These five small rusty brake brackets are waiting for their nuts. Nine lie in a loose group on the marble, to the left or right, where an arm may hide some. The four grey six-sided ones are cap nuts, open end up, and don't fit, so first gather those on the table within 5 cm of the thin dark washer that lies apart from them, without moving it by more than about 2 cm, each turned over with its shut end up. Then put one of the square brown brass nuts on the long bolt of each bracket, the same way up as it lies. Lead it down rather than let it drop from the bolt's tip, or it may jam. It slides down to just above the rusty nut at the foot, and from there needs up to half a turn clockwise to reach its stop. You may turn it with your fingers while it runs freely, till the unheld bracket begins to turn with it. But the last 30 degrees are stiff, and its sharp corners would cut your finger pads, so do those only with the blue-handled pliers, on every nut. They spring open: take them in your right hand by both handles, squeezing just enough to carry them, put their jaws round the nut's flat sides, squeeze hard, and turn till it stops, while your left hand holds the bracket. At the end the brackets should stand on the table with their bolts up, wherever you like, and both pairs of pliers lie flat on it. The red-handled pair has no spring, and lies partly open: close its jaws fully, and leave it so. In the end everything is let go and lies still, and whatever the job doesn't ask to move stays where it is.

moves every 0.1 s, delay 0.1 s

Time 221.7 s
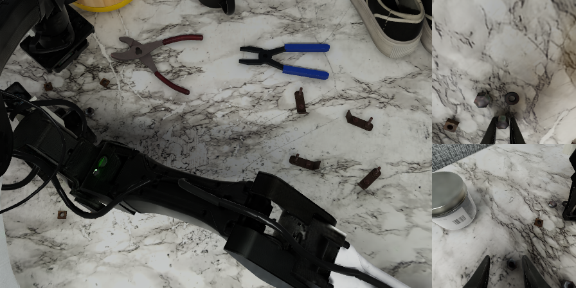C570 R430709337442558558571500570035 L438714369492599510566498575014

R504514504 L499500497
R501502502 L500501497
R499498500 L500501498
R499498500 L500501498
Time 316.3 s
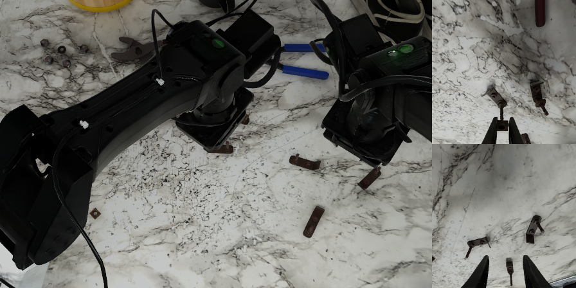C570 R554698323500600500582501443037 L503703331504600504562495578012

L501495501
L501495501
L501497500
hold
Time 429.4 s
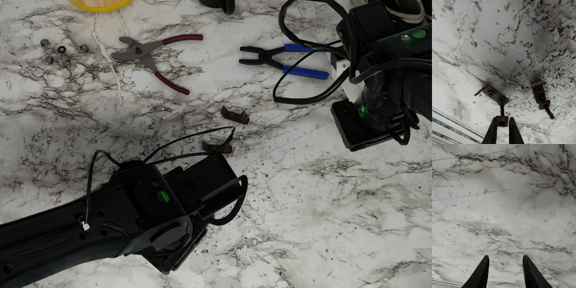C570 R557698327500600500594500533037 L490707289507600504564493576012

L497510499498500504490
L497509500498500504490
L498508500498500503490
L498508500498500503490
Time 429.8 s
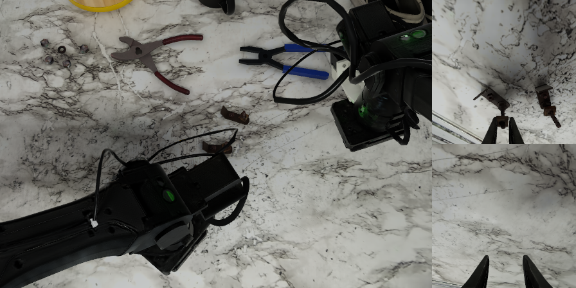C570 R557698327500600500594500533037 L489709289504600502564495576012

L498507500498500503490
L498505500499500502515
L498504500499500502515
L498504500499500502513
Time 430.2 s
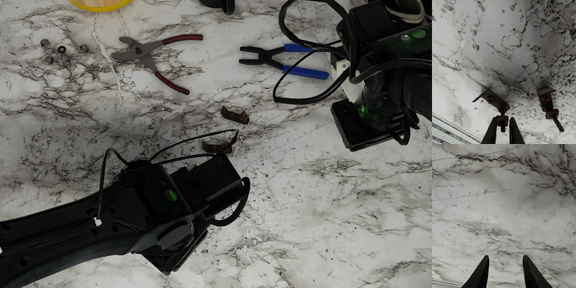C570 R557698327500600500594500533037 L489709289504600502564496576025

L498504500
L498504500
L499503500
L499503501499500502500
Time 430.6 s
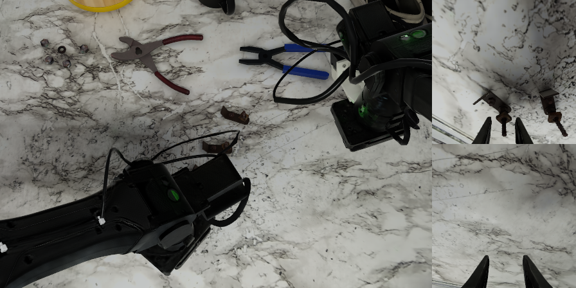C570 R557698327500600500594500533037 L489711289502600501564498576026

L500504501
L501503501
L501500502
L502498502
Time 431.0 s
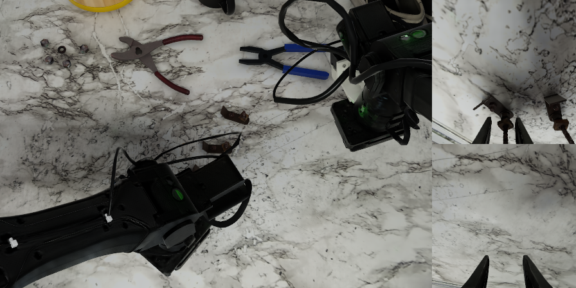C570 R557698327500600500594500533037 L489712289500600500564500576026

L502498502
L502498502
L502498502
L502498502
L502498502
L502498502
L502498502
L501499501
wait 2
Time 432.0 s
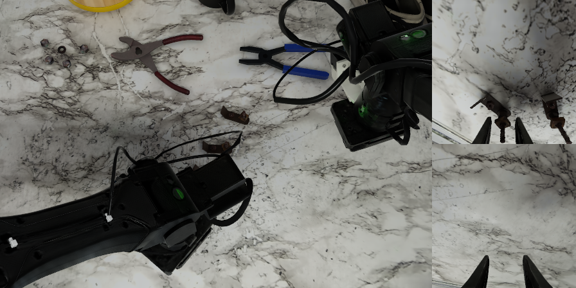C570 R557698327500600500594500533037 L489712289501600501564499576026

hold
L500500500500516501500
L500500500500532501500
L500500500500545501500
L499500500500552501500
L499501499500556502500
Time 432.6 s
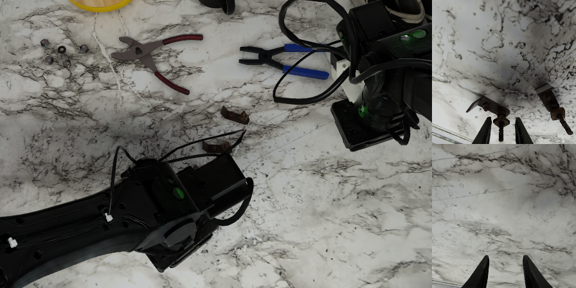C570 R557698327500600500594500533037 L489711289501600501586499551026

L499501499500557502500
L499501499500558502500
L499501499500559502500
L499500499500543502488
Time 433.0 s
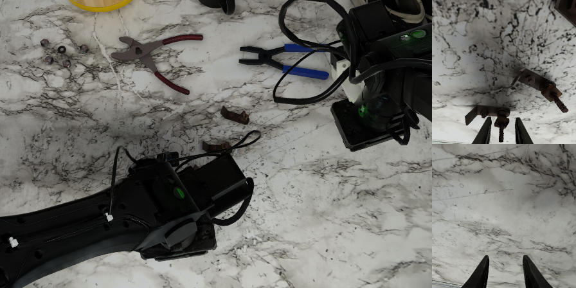C570 R557698327500600500594500533037 L489711290501600500600499500026

L500500499500528501488
L500500499500515501493
L500501499499508501500
L500501499499505501500
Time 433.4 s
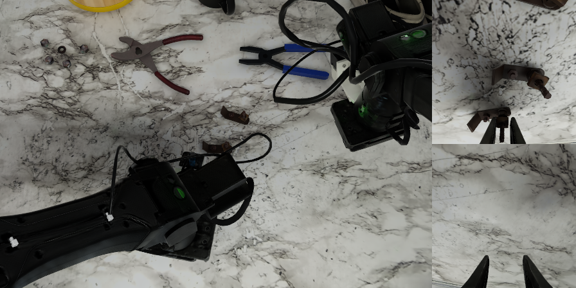C570 R557698327500600500594500533037 L489711290501600500598499479015

L500500499499503501500
hold
hold
hold
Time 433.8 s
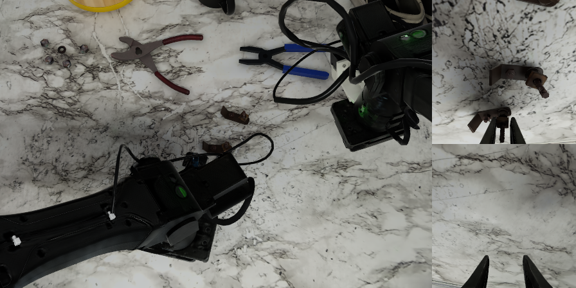C570 R557698327500600500594500533037 L489711290500600500597500476015

hold
hold
L500502500500510500500
L500503499500520500500
L500502499500528500500
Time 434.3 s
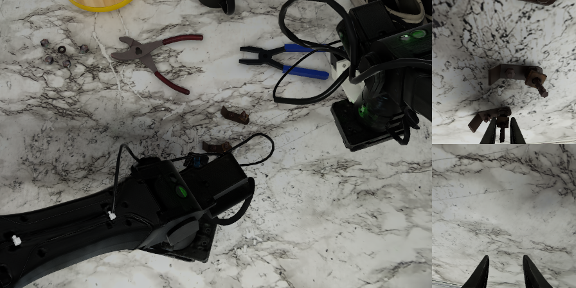C570 R557698327500600500594500533037 L489712290499600500595500470015

L500502500500532500500
L500502500500525500500
L500502500500516500500
L501502500501508499500
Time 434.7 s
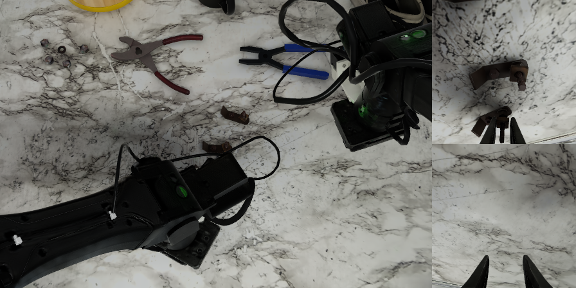C570 R557698327500600500594500533037 L489712289499600499585500447015

L500502500501504499500
L500501500
L501501500
hold
